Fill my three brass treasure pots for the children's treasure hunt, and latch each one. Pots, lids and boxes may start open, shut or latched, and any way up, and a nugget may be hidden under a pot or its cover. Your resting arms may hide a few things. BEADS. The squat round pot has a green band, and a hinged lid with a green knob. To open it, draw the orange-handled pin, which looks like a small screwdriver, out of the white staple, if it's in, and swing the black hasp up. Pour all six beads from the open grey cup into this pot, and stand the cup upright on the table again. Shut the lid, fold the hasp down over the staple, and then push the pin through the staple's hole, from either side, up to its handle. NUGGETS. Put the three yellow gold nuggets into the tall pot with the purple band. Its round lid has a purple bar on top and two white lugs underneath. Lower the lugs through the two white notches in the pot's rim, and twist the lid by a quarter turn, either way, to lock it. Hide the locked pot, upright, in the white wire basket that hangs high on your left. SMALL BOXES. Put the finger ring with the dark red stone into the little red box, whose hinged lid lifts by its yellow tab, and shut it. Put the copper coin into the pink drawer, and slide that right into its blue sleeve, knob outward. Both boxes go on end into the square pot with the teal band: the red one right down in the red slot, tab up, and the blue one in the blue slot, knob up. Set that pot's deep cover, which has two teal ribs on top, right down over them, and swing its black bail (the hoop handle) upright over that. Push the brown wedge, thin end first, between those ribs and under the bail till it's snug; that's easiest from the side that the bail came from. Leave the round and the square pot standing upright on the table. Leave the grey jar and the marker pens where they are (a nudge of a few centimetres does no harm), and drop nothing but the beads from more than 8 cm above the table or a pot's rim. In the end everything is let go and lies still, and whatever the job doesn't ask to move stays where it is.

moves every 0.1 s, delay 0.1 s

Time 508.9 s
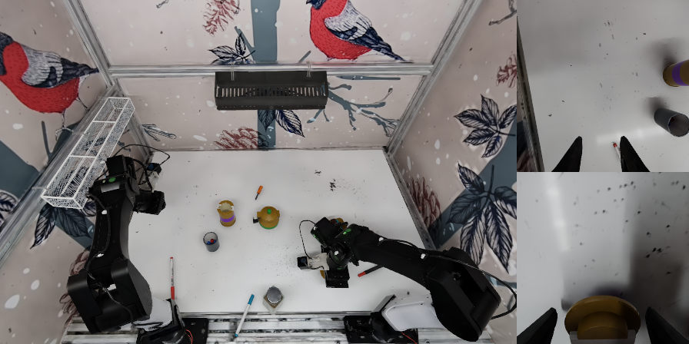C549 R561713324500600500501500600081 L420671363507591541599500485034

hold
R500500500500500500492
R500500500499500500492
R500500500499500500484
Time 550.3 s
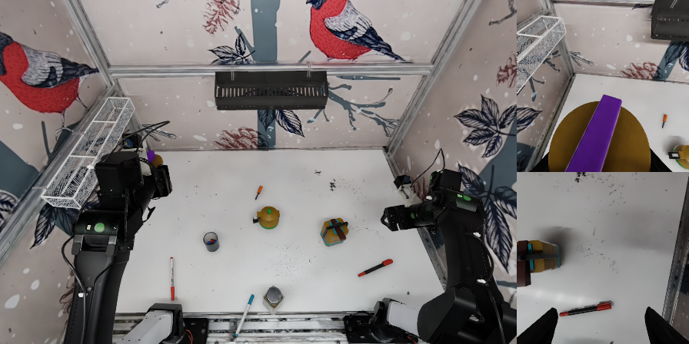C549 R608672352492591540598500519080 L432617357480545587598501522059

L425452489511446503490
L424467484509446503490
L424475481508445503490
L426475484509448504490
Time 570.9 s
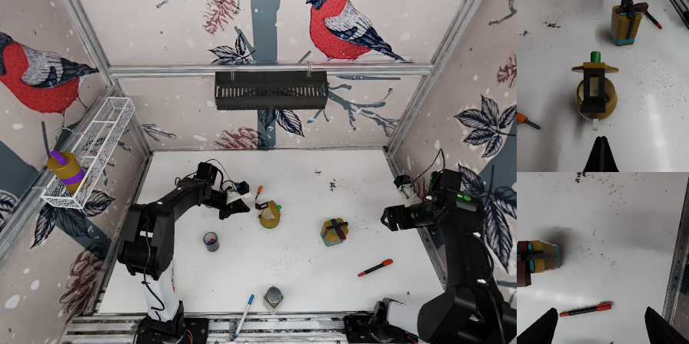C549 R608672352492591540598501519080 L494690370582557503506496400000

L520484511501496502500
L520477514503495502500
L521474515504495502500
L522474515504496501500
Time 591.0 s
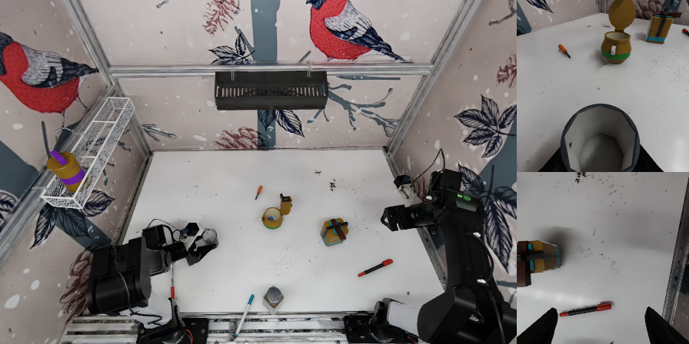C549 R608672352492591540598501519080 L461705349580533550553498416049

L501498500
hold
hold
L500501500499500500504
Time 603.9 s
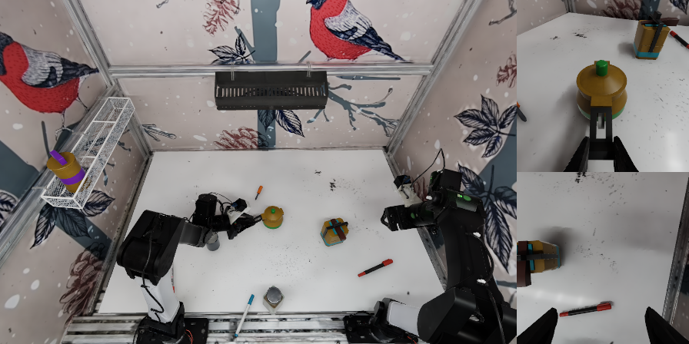C549 R608672352492591540598501519080 L496702367588538530533498406022

L500500500500500500525
L500501500500500500515
L500501499
hold
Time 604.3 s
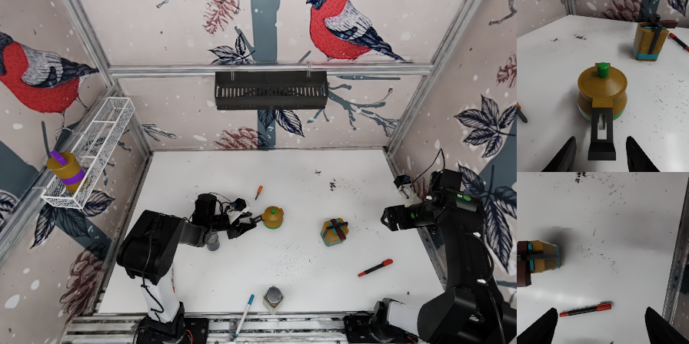C549 R608672352492591540598501519080 L496701367588537530533498406046

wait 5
L482501491493497503500
L464500483486495505500
L463481490486487510500
L474461499491483513500
L489468498489479520500
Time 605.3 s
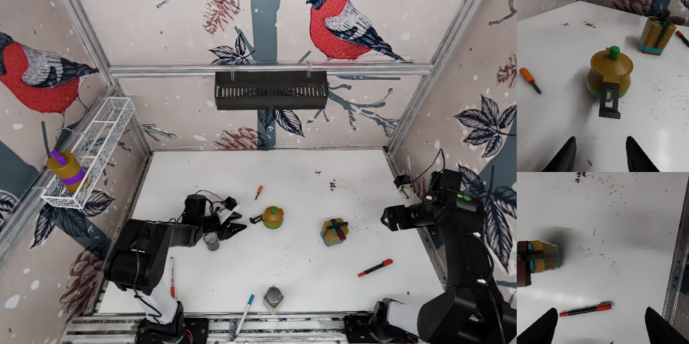C549 R608672352492591540598501519080 L487699365583544534542491410046

L494484497485474524500
L496500492481470527495
L492507491480468528495
L498495497487473524494
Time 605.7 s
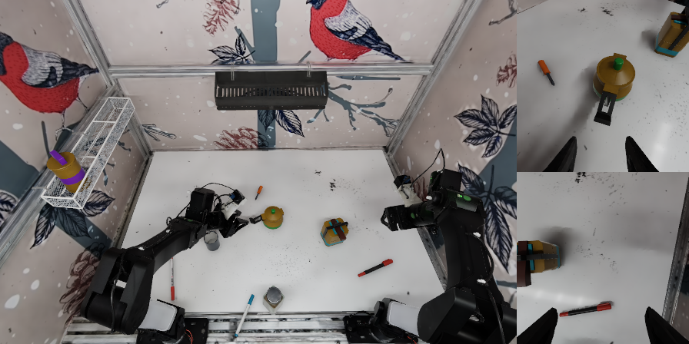C549 R608672352492591540598501519080 L489692362566563542559492420043

L505481504493478519494
L502481506498484513494
L497487506500488508494
L490498504499491506494
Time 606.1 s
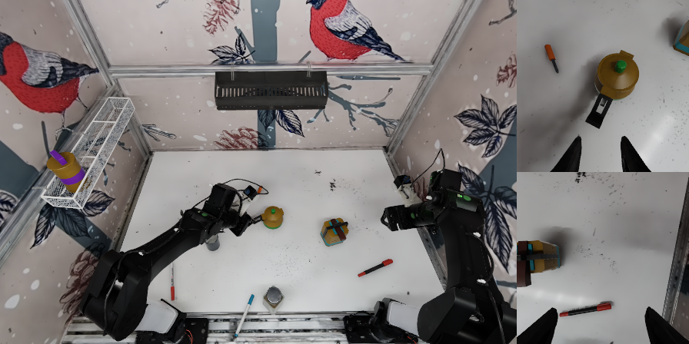C549 R608672352492591540598501519080 L493688361548575545571496430035

L492499503499494504494
L495496504501496503494
L497495504501497502494
L498494505502498502494
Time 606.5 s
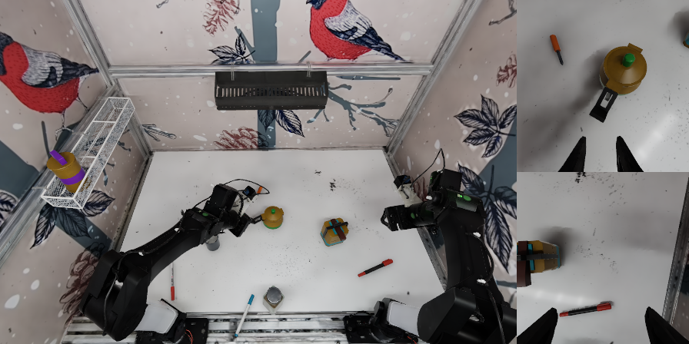C549 R608672352492591540598501519080 L491689361543578545575497434026

L500493504502499501494
L501495503502500500494
L501498501501500500494
L501499500500500500494
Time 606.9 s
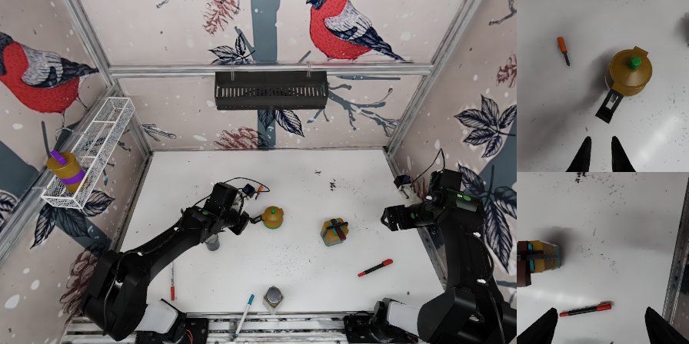C549 R608672352492591540598501519080 L490688362541578547576499435018

L501499499500501499494
L502499499500501499495
L502499499500501499495
L501499500500500500495
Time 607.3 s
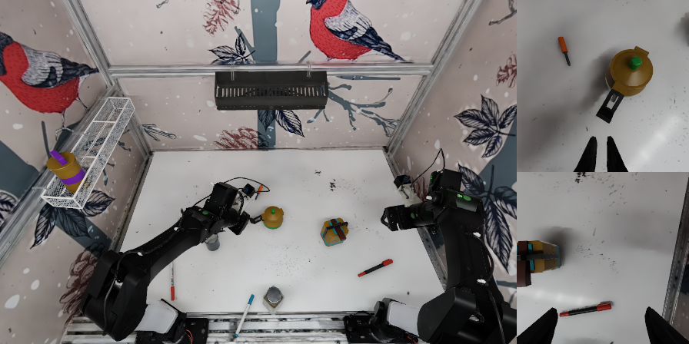C549 R608672352492591540598501519080 L490688363541578548576499435009

L501499500500500500495
hold
hold
hold
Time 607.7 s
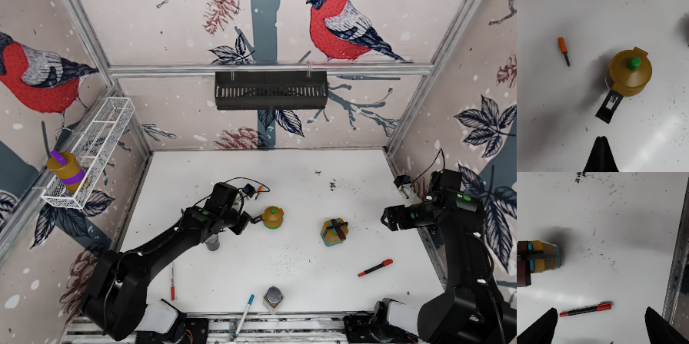C549 R608672352492591540598501519080 L490688363541578548576499435000

L505506506502500499500
L510513512504499497500
L513522514504499497500
L512530513503499498500
L510533508
L508532506
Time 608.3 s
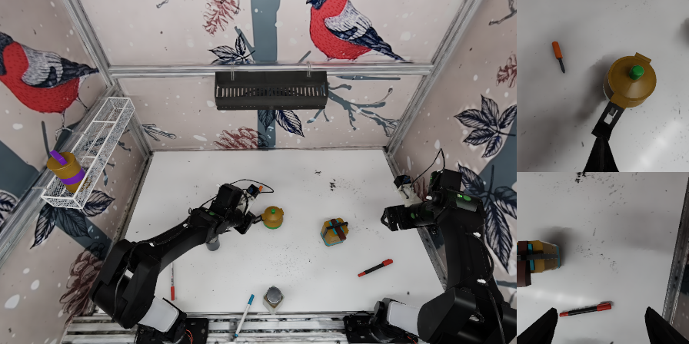C549 R608672352492591540598501519080 L494693366543576549576499435000

L507534500499500501500
L507537494496502503500
L499516495498501501500
L491495498502500499500
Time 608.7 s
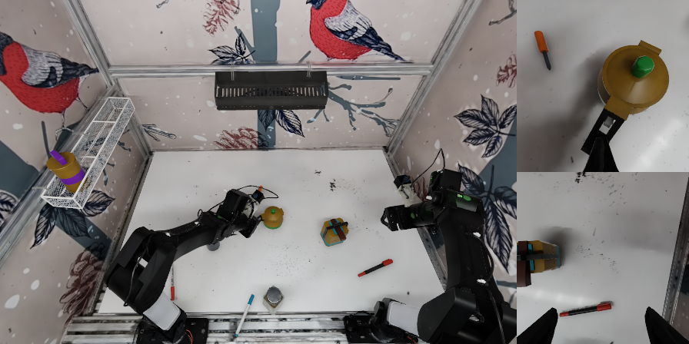C549 R608672352492591540598501519080 L498702366542578546575498434000

L482492499504498498500
L477499497504497499500
L483512497
L493519499
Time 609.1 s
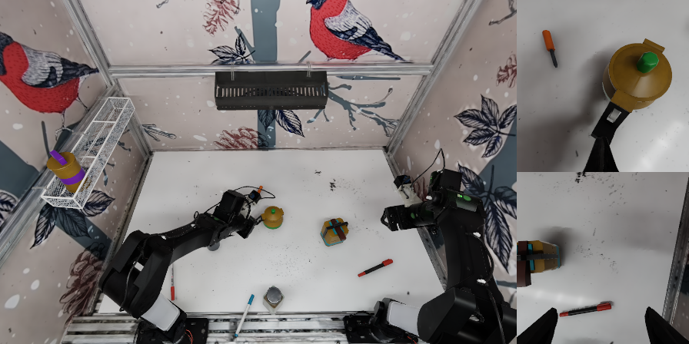C549 R608672352492591540598501519080 L494701366542577549577499436000

L503519502
L506522503500500500500
L507524501
L509522500
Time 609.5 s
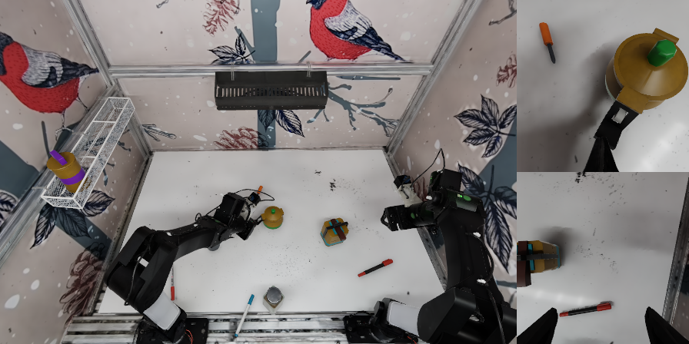C549 R608672352492591540598501519080 L495706367542577549577499436000

L513518501500501501500
L515516502500502501500
L504509501
L493500502502499499500
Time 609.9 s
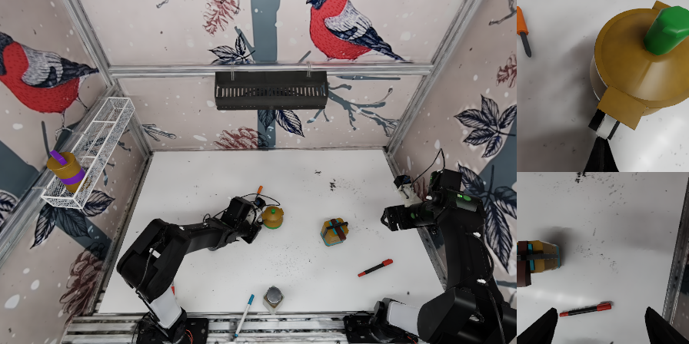C549 R608672352492591540598501519080 L499712366542579545575498434000

L491496502503499498500
L492496501503499499500
L493497500
L493498500
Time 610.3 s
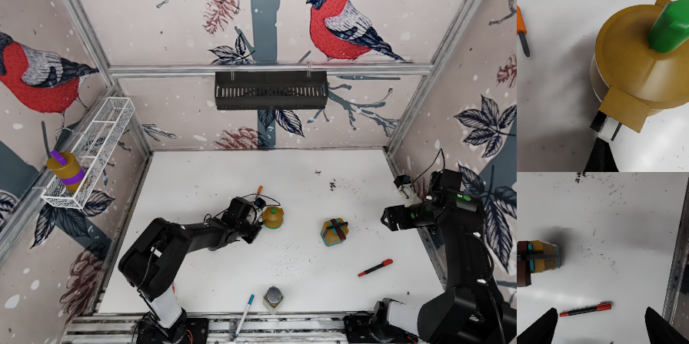C549 R608672352492591540598501519080 L499712366542579546575498434000

L493498500
L494498499
L495498500
L497499501
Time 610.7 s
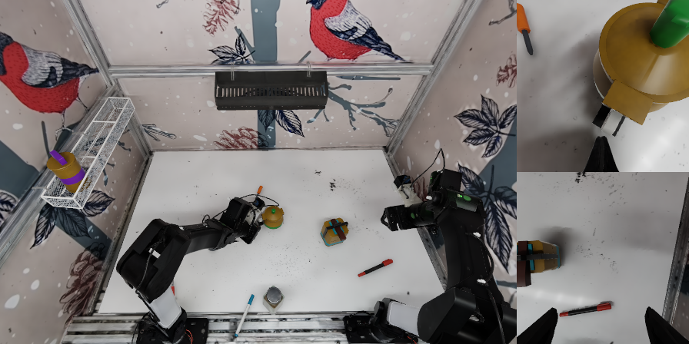C549 R608672352492591540598501519080 L498712366542578547576499435000

hold
hold
hold
hold
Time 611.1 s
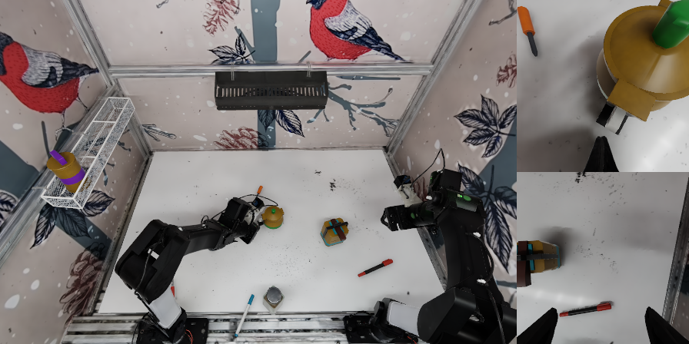C549 R608672352492591540598501519080 L497711366542577548576499435000

L487495499493496503500
L475489498487492507500
L482479518486488508500
L496471539488486507500
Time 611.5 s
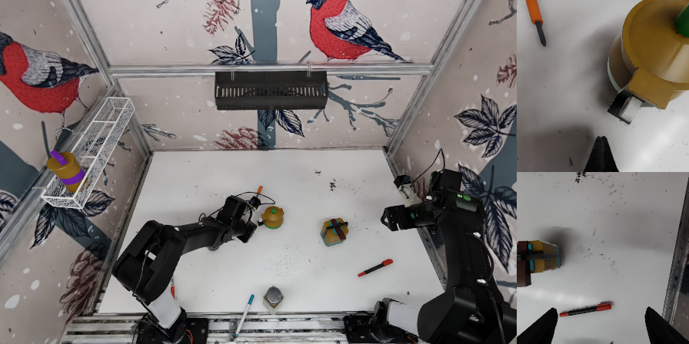C549 R608672352492591540598501519080 L493710367538581545578499438000

L506481549488486507510
L504503548484485509510
L498520536481485511530
L495523528480485511523
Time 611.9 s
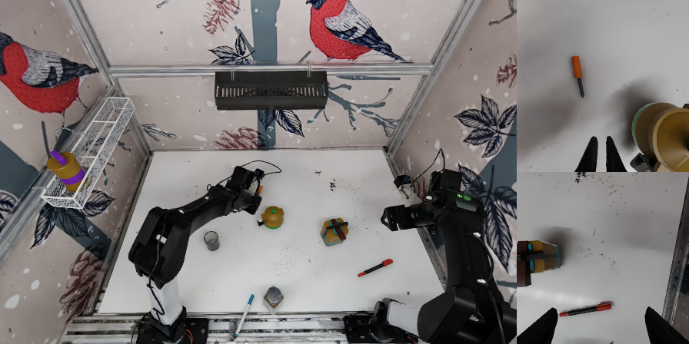C549 R608672352492591540598501519080 L497698387531583547585498447014

L496518526483486510520
L498515529485486509509
L501513531489488507505
L503513532491489505500
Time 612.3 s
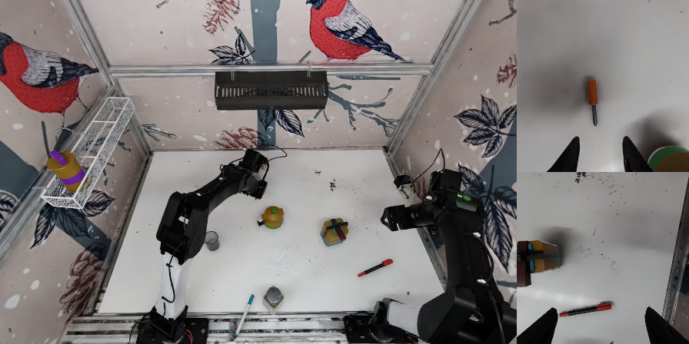C549 R608672352492591540598501519080 L500699400521589542590499457039

L499514516492492504500
L495514503493494504500
L491515491492496504500
L493513493494497504500
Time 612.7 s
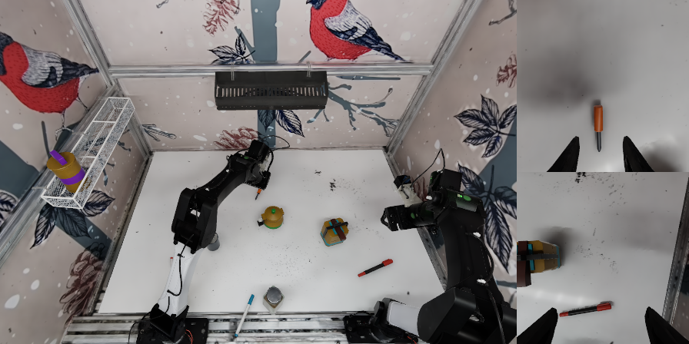C549 R608672352492591540598501519080 L502700408518590541593498462040

L494512494495497503500
L495511495495497503500
L496510497496498502500
L497509498497499502500
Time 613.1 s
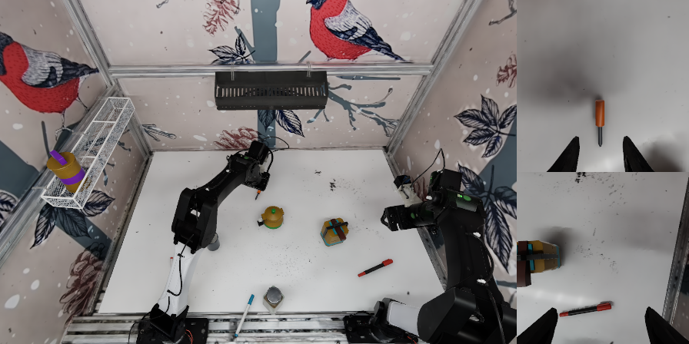C549 R608672352492591540598501519080 L501701407516591538593499464040

L499505499
hold
L500498502
L501498502
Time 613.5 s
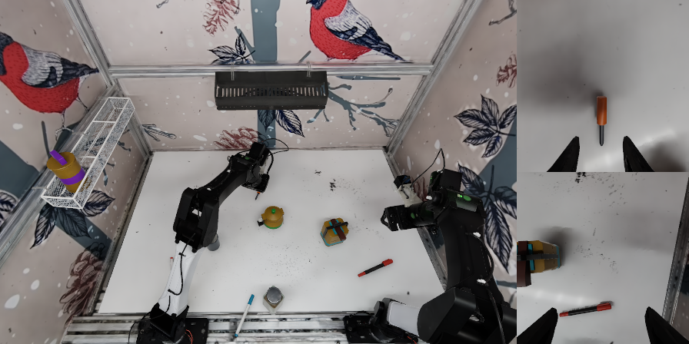C549 R608672352492591540598501519080 L500703406514592536594500465040

hold
hold
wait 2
L503511506
L506521513501500499500
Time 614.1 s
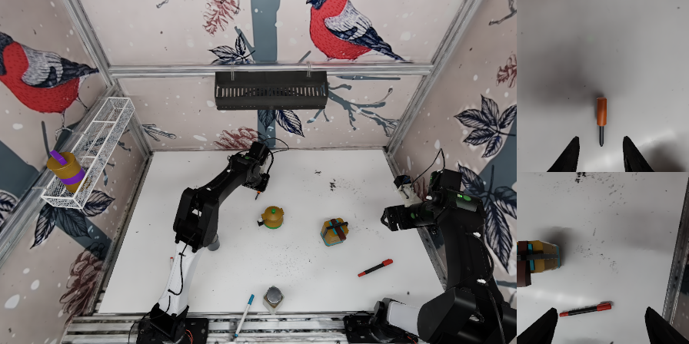C549 R608672352492591540598501519080 L500703407514592536594500465040

L507528515
L506528514
L505521512502501499500
L506514513503501499500
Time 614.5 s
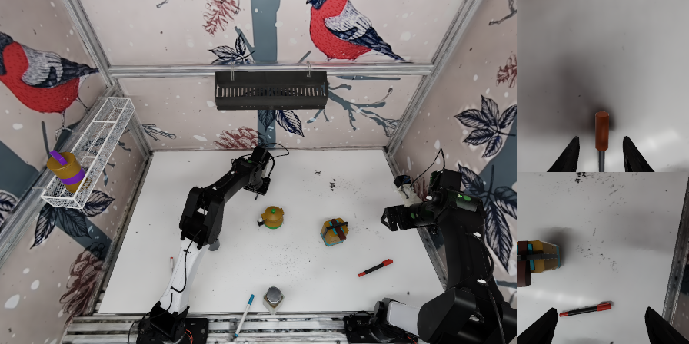C549 R608672352492591540598501519080 L501713409513593534594500465040

L506505511503501498500
L505500508503501498500
L503498505
L503498503
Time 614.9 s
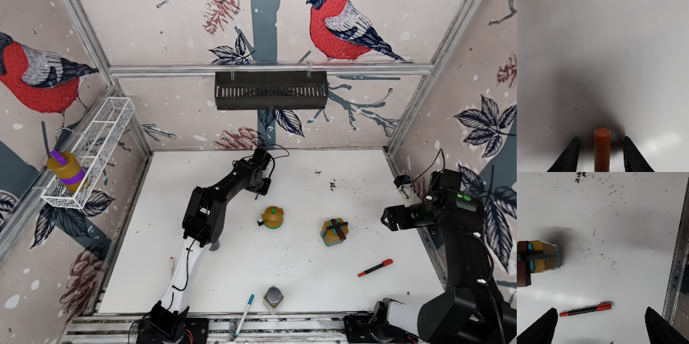C549 R608672352492591540598501519080 L502716411513593535594500465040

L502499503
L503499503
L502499502
L502500501
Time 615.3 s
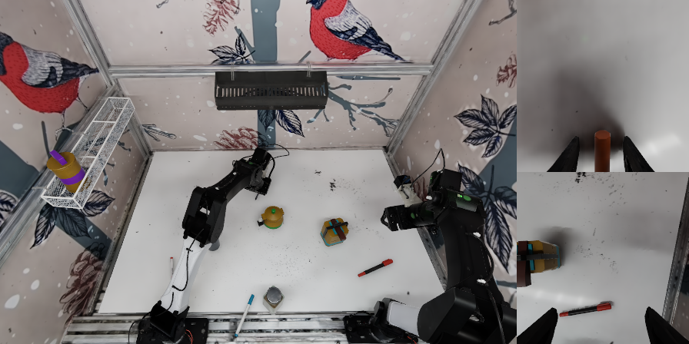C549 R608672352492591540598501519080 L502715412514592536594500465040

hold
hold
hold
hold
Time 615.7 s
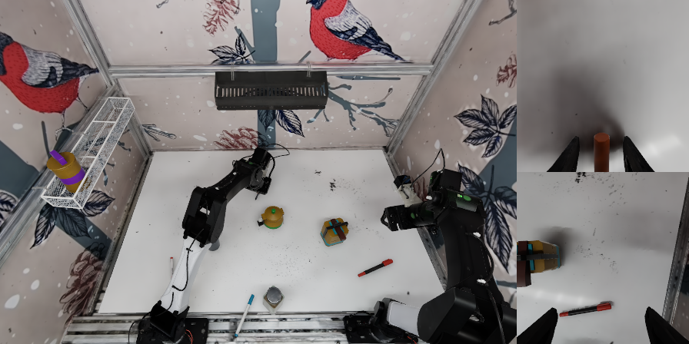C549 R608672352492591540598501519080 L502715412515592537594499465040

hold
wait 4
L499501499499499501494
L499501499499500501494
L499501499499500501488
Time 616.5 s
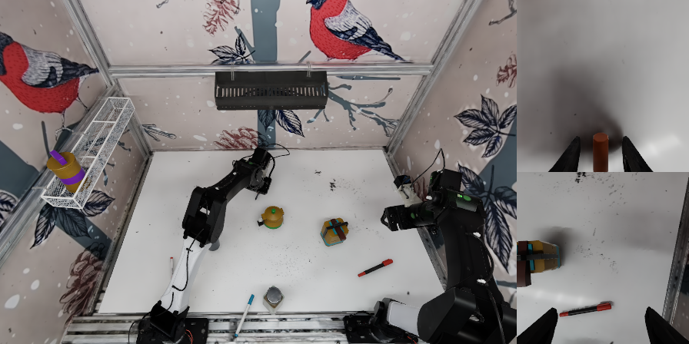C549 R608672352492591540598501519080 L502715412515592537593499464036

L499500499500500500488
L500499499500500500488
L500499500500500500488
L500499500500500500488
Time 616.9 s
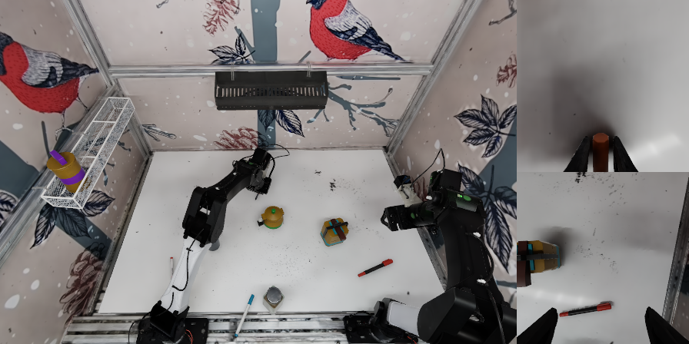C549 R608672352492591540598501519080 L502716412515592536593499464019

L500499500500500500492
hold
hold
hold
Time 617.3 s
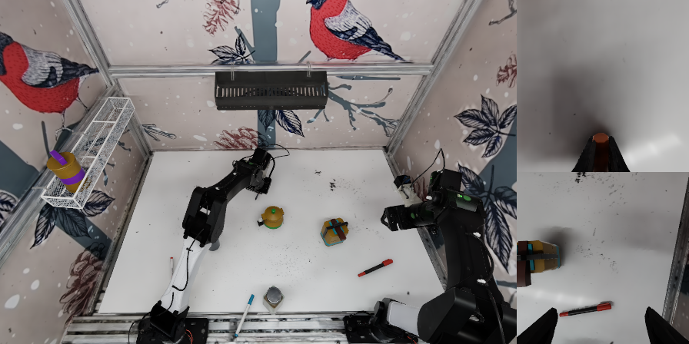C549 R608672352492591540598501519080 L502716412515592536593499464012

L500499500500500500504
hold
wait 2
R474502511507484506500 L505481503501496494500
R448503522513469513500 L510463505503492487500
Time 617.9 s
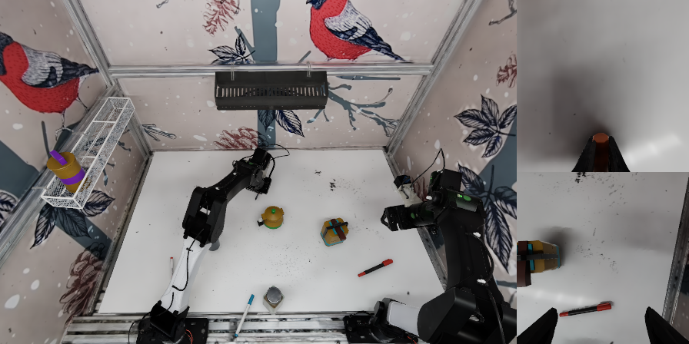C549 R608672352491591540598501520080 L502716412515592536593499464012

R429507527516459517500 L509461501502487479500
R424508527517456519500 L506461495502482472500
R425510525516457519500 L501461488501478466500
R426510523515457519500 L500462486502475463500
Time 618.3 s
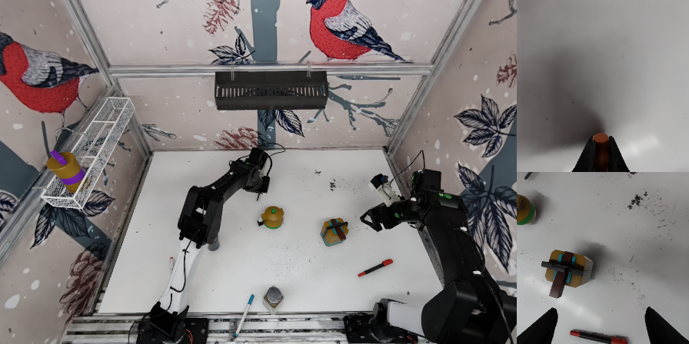C549 R590675358464583541584510553080 L502713409523591535596485477012

R426509520515457520500 L501464487502473460500
R427509517515458520500 L502465487503472458500
R428508513514458521491 L500468486503473459500
R428506511513458522491 L498470484503474461500
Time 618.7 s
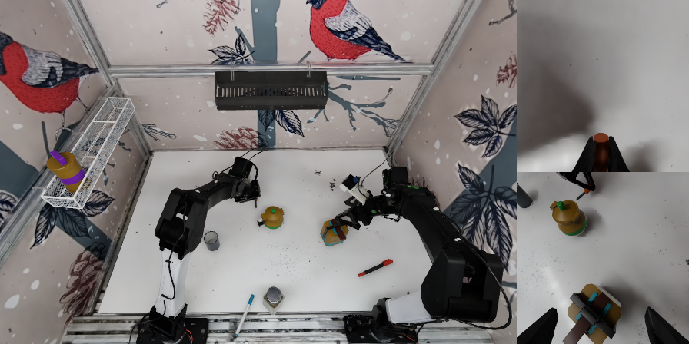C549 R568681364435571527553517583078 L497711399539584539590456505012

R430502511513458522482 L500474477502479469500
R431497512513459523487 L504479469502485475500
R435495511512462522484 L508478480504491482500
R438497509509464521490 L510477494506496487500
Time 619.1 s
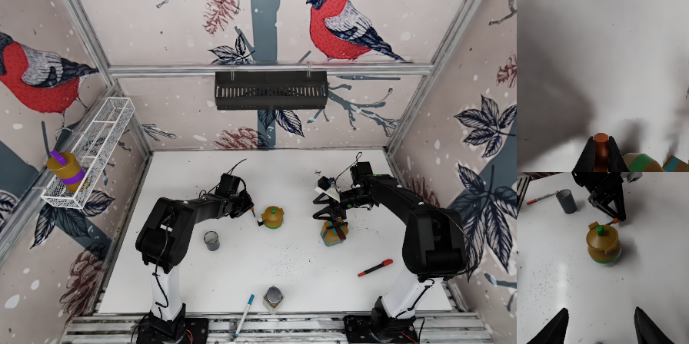C549 R547687370418557501512514598057 L493711387548576545573438527012

R447498507507469519489 L512477506507499491500
R454498505505473517494 L511479505507500493500
R463504502503479514495 L510482502506501495500
R469509502500483512500 L509483502505501495500
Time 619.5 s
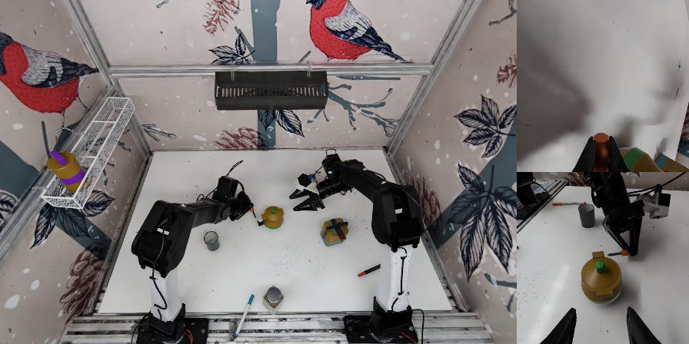C549 R530690377414547480479502598044 L494710387550572548569433529012

R480507496497490509500 L508486500504501496500
R489502493495494506500 L505490499503501498500
R496495489494497505500 L503496499
R497492491495499505500
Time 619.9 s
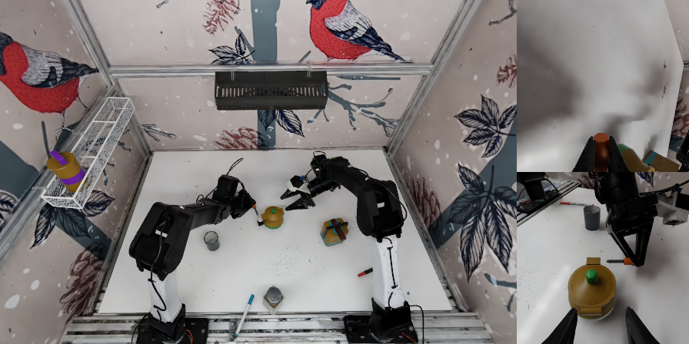C549 R525694379414543472468497595043 L496705388553568550566430526012

R497494493494499504500 L499502499
R497494493494500504500 L499502499
R497496494495500503500 L499502499
R498498496496500502500
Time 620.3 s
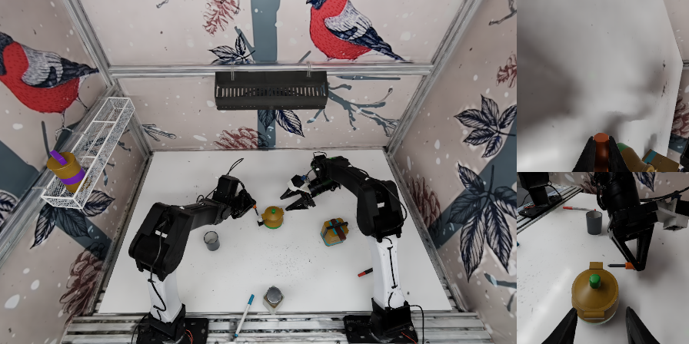C549 R524692378413540471467498595043 L496705388553568550566430525012

R498500497497500501500
R499501497
R499502499
R500503499
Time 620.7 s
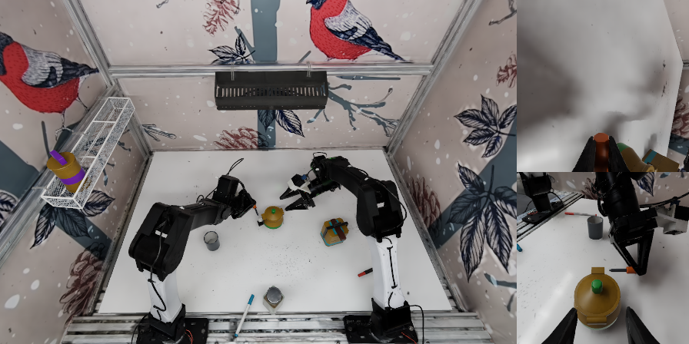C549 R524691377412538470467499595043 L496705388553568550566430525012

R501503500
R501503500
R501502500
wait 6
R487507497501500499500
R473512495502501500500
R467513489502500500500
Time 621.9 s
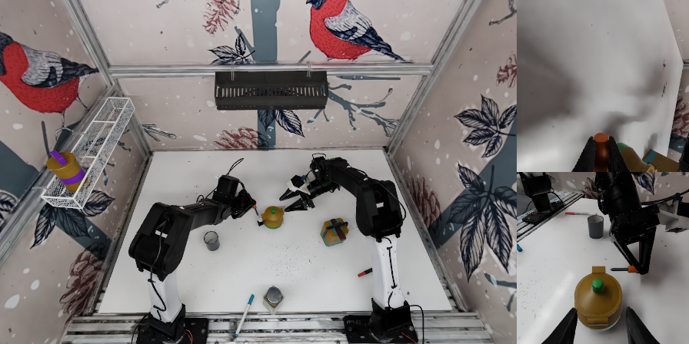C549 R523694376413538469467502595043 L496705388553568550567430525012

R467504488504499501500
R479494496506500500500
R488494500505500499500
R495495503504501498500
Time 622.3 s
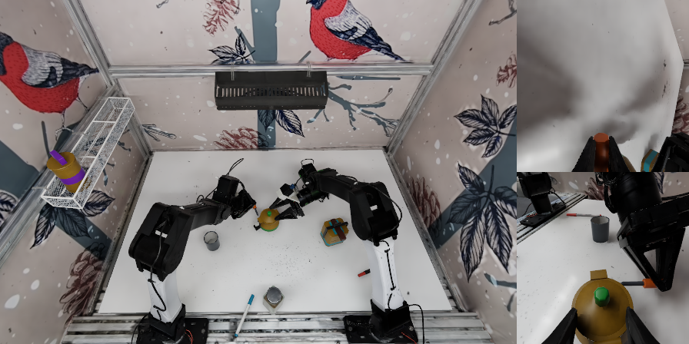C549 R514698371413536467466503594043 L496706387553568550567430525012

R498495503504501498500
R498495503504501498500
R499494502504500498500
R499494502505500498500
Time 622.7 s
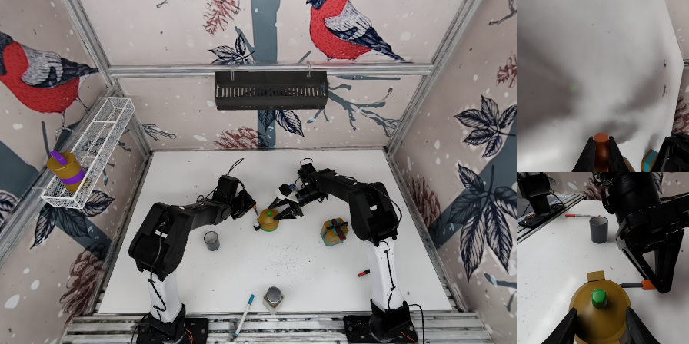C549 R514698371412536467466504594043 L496706387553568550567430525012

R499495502505500499500
R499495502504500499500
R500495502
R501496502
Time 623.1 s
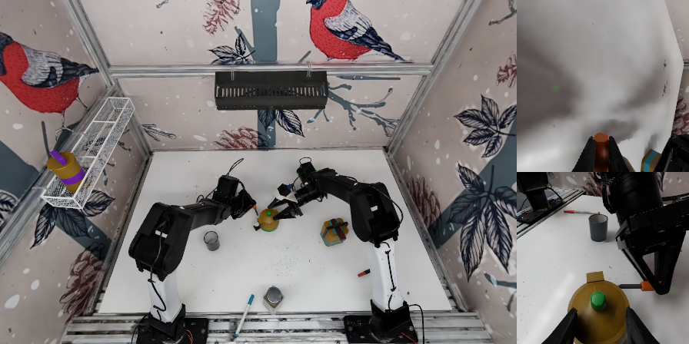C549 R513697371413539469466501594043 L496706387553568550567430525012

R501497502
R501497501
R500497501
R501497501
R501497501
R500497501
R500497501
R500498501
R500498501
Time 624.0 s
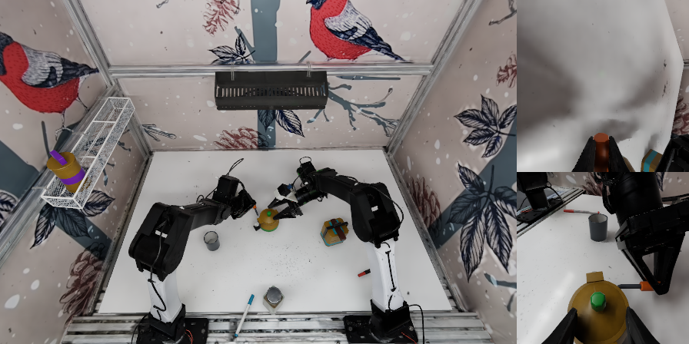C549 R513697371414539469466501594043 L496706387553568550567430525012

R499498501
R499498501
R499498500
hold
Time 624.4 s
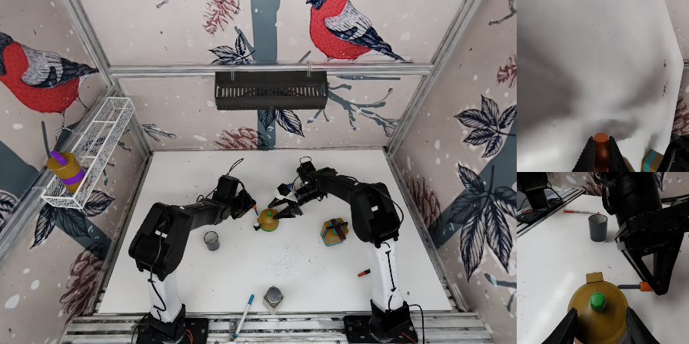C549 R513697372414539469466500594043 L496706387553568550567430525012

R500499500500500501494
R500500500500500501494
R499499499500500501488
R499500499500500501488
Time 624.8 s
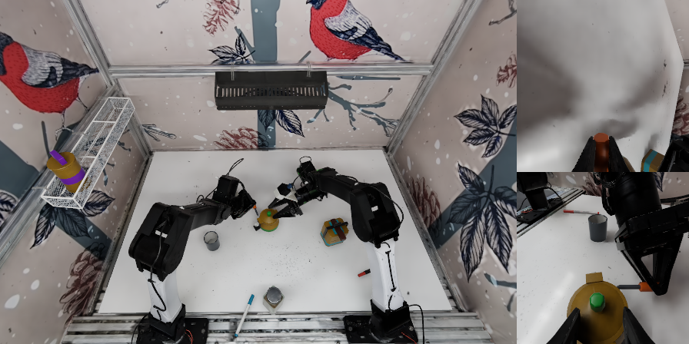C549 R513697372414539469466500594035 L496706387553568550567430525012

R500500500500500501488
R500500500500500501488
R500501499499500500488
R500501499499500500490
